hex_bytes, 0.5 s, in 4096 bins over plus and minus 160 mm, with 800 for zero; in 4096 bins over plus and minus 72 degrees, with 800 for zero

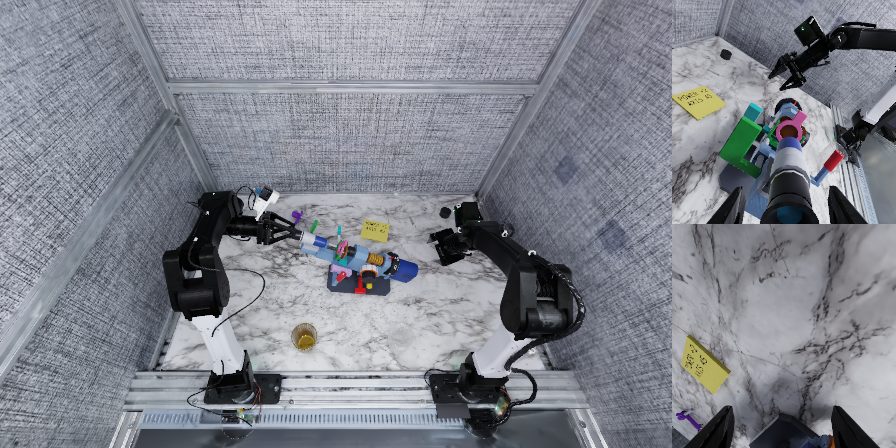R 331 785 521, -23 90 36, 33 42 -85, 62. L -129 624 490, 97 21 8, 18 -51 -84, 53. Camera 878, 0 78 63, 100 0 0

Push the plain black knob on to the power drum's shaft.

BF370C9DA9559CC4D05AA80B8097C884580A7426E3
